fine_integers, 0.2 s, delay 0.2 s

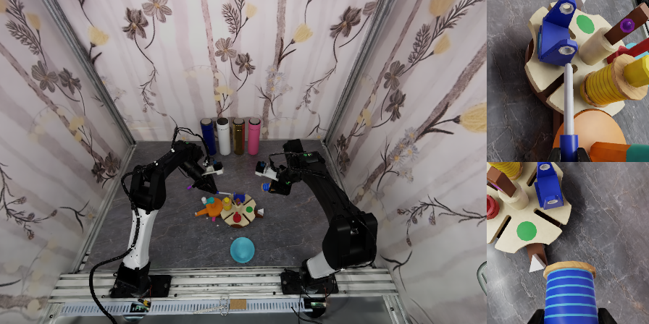R 306 -185 185, 20 40 -90, 93 -35 5, 36. L 352 59 91, -42 -66 -63, -88 13 45, 12. Camera -141 -59 877, 64 -1 -77, -2 -100 0
30557,-18530,18470,-23449,-16447,-5899,3612,35192,5911,9124,16341,-15571,2065,1195

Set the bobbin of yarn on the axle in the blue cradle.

33766,-12103,17281,-20340,-15635,-8789,0,35166,5919,9132,16342,-15568,2059,0
